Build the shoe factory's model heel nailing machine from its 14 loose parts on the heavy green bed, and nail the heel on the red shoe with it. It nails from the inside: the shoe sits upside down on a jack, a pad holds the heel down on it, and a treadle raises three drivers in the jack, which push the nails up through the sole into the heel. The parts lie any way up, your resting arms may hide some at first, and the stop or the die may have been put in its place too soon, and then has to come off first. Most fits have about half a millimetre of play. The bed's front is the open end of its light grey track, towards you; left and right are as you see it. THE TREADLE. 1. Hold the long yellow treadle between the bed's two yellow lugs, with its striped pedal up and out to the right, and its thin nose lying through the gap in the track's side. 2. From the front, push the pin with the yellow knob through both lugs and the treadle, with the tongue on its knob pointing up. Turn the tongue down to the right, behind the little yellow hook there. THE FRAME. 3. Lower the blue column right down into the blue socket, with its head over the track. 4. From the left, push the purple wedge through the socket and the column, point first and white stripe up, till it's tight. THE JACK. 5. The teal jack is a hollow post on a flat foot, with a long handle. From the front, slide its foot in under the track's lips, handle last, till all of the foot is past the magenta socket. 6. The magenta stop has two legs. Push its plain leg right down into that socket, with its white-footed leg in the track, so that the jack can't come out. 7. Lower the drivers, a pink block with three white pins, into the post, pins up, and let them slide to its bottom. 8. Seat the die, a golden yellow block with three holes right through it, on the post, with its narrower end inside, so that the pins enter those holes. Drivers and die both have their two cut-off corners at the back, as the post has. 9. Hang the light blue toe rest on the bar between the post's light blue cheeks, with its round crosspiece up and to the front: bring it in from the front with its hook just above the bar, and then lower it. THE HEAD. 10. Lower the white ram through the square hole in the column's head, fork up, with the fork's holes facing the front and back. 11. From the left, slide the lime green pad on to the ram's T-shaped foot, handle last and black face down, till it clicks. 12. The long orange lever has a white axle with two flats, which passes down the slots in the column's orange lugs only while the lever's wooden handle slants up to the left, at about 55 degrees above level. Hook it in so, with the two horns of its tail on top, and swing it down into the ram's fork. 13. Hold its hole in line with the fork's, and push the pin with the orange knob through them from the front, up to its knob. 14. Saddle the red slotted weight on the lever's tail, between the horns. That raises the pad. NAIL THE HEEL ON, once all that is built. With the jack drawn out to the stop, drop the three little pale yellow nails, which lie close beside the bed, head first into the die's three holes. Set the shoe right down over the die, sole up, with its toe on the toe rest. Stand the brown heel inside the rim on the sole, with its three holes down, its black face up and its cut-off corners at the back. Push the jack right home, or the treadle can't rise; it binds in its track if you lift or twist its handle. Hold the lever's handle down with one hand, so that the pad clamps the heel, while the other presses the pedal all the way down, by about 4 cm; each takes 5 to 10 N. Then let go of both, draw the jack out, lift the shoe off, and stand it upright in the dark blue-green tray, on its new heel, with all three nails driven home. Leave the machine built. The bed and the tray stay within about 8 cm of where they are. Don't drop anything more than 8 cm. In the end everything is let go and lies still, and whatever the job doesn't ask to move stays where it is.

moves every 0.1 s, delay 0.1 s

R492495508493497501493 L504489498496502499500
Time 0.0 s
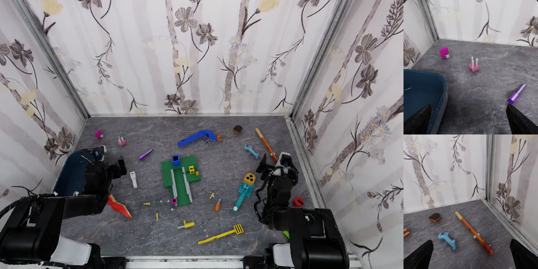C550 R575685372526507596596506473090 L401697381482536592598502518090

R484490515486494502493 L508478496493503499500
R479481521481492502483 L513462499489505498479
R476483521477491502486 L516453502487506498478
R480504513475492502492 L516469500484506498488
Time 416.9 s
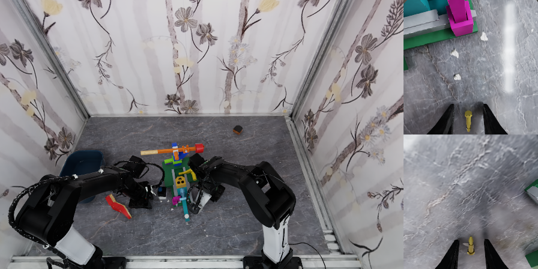C550 R510722352504600507420499559028 L447723344534594498497500400031

R500502500 L498502500
R500502499 L497502500
L497501500
L498501500
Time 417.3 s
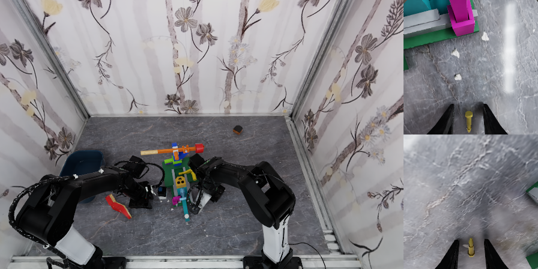C550 R510722352504600507419499559028 L447723344534594499497500400031

hold
hold
hold
hold
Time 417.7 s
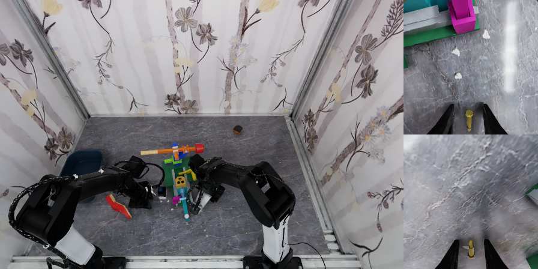C550 R510723352503600506419499559028 L446723344533594499498500400031

R500500501 L499500499
hold
L498500499
hold
L498500500
hold
R500499501500500500472 L499499500501501500469
R500499501500500500472 L499499500501501500469
R500499501500501500490 L499499500501501500487
L499499500501501500493
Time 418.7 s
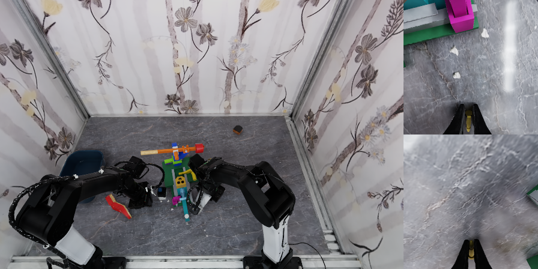C550 R510723352503600506419499559004 L446724344533594499498499400008

L499499500500501500493
L499499500500501500493
hold
hold
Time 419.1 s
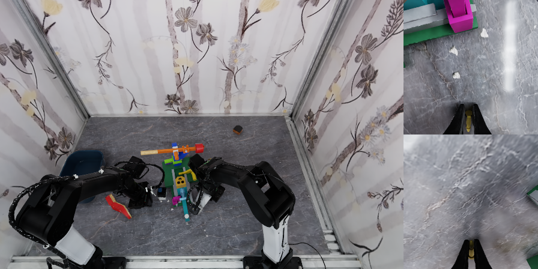C550 R510723352503600506419499559004 L446724344533594499497500400008

hold
hold
hold
hold
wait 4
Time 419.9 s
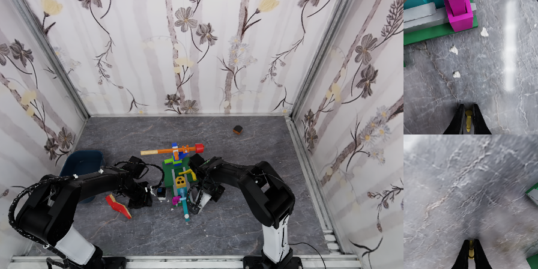C550 R509723352504600506420499560004 L446724344533594499496500400008

R500490500 L501489501
R500480500 L501479501
R503473492501503503496 L499466497500495499493
R507470484501506507496 L498456494500491497493
R507477478501511512496 L496460488497483496493
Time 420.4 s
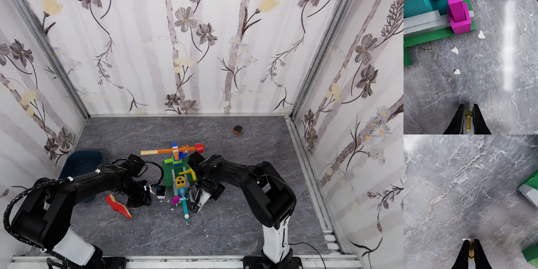C550 R509719352503600506421499561004 L445718344533594499498500400008

R505488476500514516496 L496467485493478494493
R498500480499516519496 L498476485490475493493
R490503486500517522496 L499482485488473492493
R482500494502518525496 L501486485486473491493
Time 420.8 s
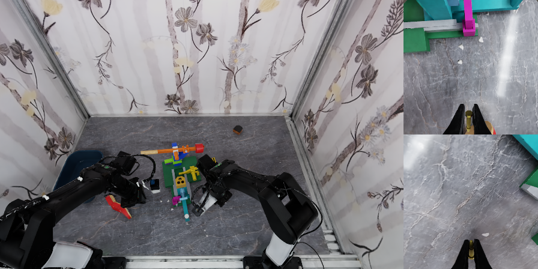C550 R513715344492600505430491571004 L443707341536593504517498402008

R477496499502518527496 L502489485486473491493
R473493502502517528496 L503490486485473491493
R472491504501517528496 L503490488485473491493
R471489505501516529496 L504490490485473490493
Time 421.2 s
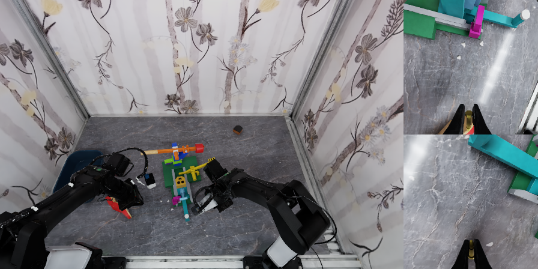C550 R511717341473596507448480583004 L441704337540591504542486410008

R470486506500515530496 L504491491485473490493
R470483507500514531496 L505492491485473490493
R468479508500513531496 L505492492485474490493
R468475509499512532496 L505493494485474490493
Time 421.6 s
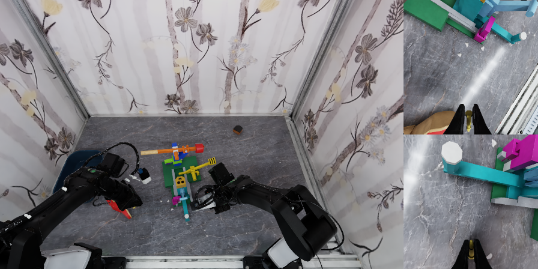C550 R506717340454588510468473591004 L441701335545589505562473426008

R468471510499510533496 L505493495484474490493
R469467510498509533496 L506493496484474490493
R469464509498508534496 L506493496484475490493
R469460508498506534496 L506493497483475490493
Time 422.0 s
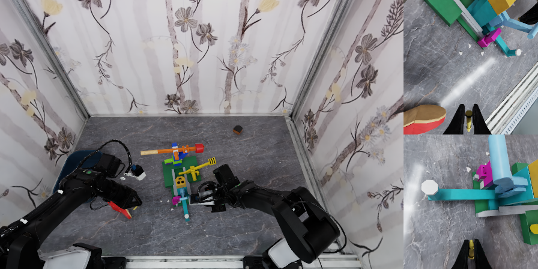C550 R500715341436576512487473596004 L440699334550587506576460448008

R471456508497504535496 L506493497483475490493
R473452508497502535496 L506493499483475490493
R474450507497500535496 L506493499483476490493
R476451505496497534496 L506493500483476489493
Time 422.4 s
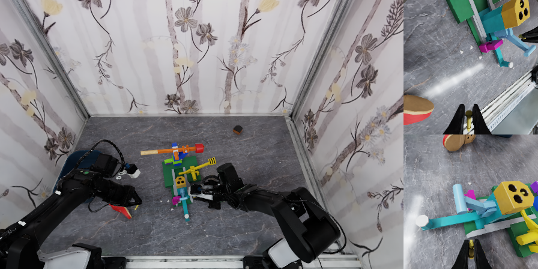C550 R494708344419557514502479598004 L441698334554584506582449475008

R479451503495494533496 L506493501483476489493
R482450502495491532496 L506493502482476489493
R484449501495489532496 L507493503482477490493
R486450501496485530496 L507493505482477490493
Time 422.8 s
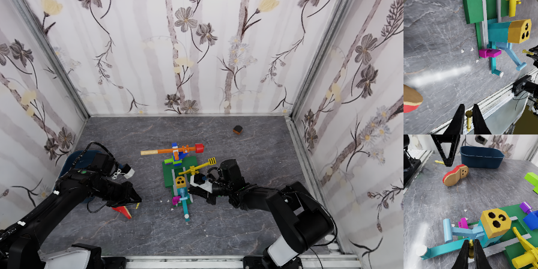C550 R488699346407534509506491599004 L441697334558581506581442503008

R487450503497482529496 L507493506482477489493
R487455512500479526496 L506493509482477489493
R487462518502476523496 L507493511482477489493
R490480518505480517496 L507493512482478489493
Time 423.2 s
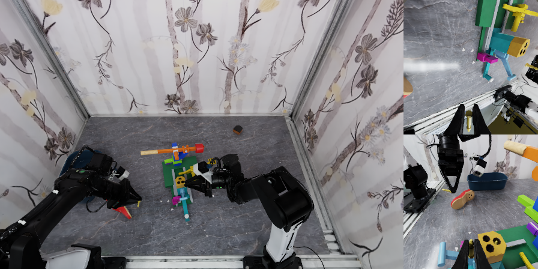C550 R484693351401512495495505600005 L441696335562578506573440532008

R493495513507484512496 L507492514482478489493
R497504502508489508496 L507491516482479489493
R499508497509493507496 L507491518482479489493
R500502494509496505496 L507491519482479489493
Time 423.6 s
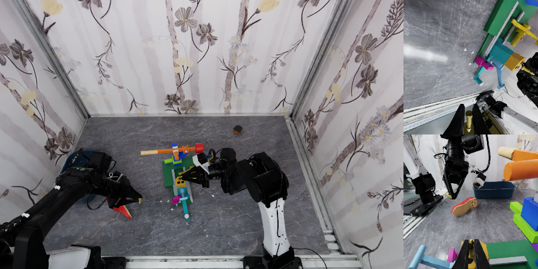C550 R481696358402502481482507598004 L441696336565575505560444558008

R501495495509498505496 L506492520482479489493
R500493496507499503496 L506492521482479489493
R500494496506499503496 L506493522481479489493
R500494497506500503496 L506495523481480489493
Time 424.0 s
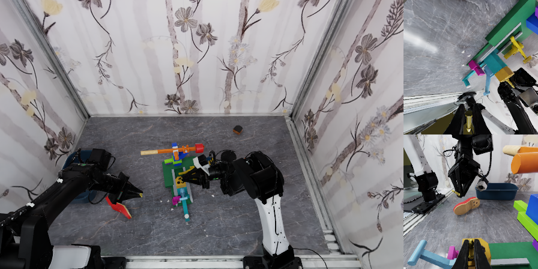C550 R481697357402500479479504598004 L442696341569572506542454578008

R500494497506500503496 L505496524482481489493
R500496497505500502496 L505496519486486491493
R500498498503500501496 L505496517490489492493
R501499498 L506496515492492493493
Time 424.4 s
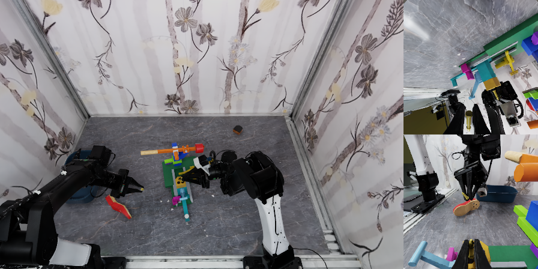C550 R481695357402499479479500598005 L442697346572569506525466591008

L505497515493493493493
L505498515494494494493
L505498514494494494493
L505498514494495494493
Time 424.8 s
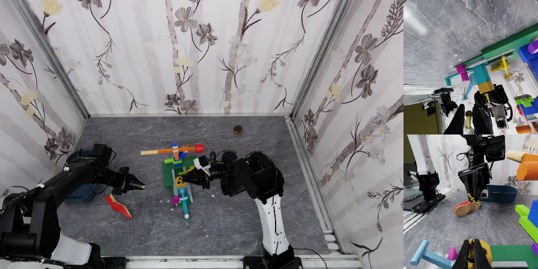C550 R481696356402499479479500598005 L442698348573568506518473594008

L505497512496496494493
L505496509497497495493
L505494506499498495493
L505494505499499496493
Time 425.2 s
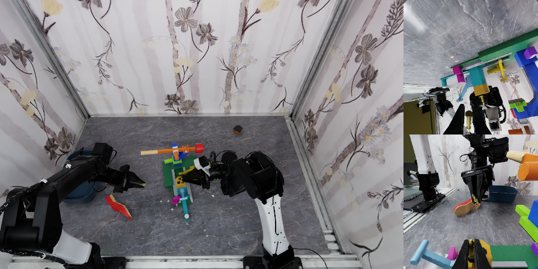C550 R481696356402499479479499598005 L442698351574567506514476596008

L505494505499499496493
L504494505500499496493
L504496504500500496493
L503498502
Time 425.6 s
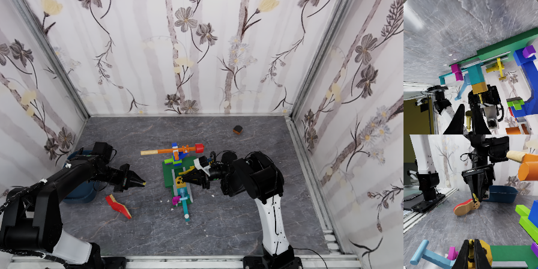C550 R481696356402499479479499598005 L443697351575566507513476596008

L502499502
hold
hold
hold
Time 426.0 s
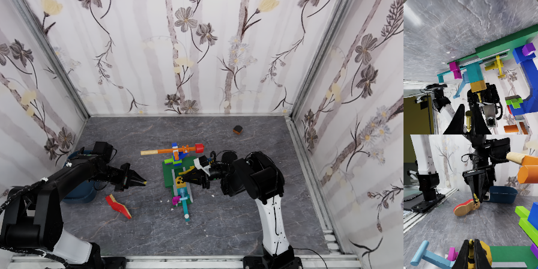C550 R481695356402499479479499598005 L443697352577564506512476596008

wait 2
R500502501500501501496
R500503501499501502496
R500504501
R500506502
R500509502
